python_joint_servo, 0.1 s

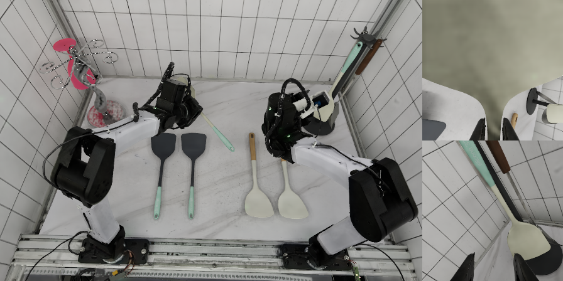R joints 28 90 54 27 73 41, 409 -268 269, 71 -71 -5, -62 -59 -52, 34. L joints -25 102 70 -7 10 -66, 445 72 148, 62 -48 -63, 31 -58 75, 15. Camera -126 30 850, 54 -1 -84, 2 -100 2
right.servo_j([0.492, 1.579, 0.945, 0.471, 1.268, 0.711])
right.gripper.move(0.034)
left.servo_j([-0.432, 1.787, 1.221, -0.118, 0.177, -1.151])
left.gripper.move(0.015)

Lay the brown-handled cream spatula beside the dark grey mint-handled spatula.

right.servo_j([0.441, 1.613, 1.009, 0.460, 1.254, 0.541])
left.servo_j([-0.361, 1.712, 1.199, -0.335, 0.241, -0.989])
left.gripper.move(0.000)
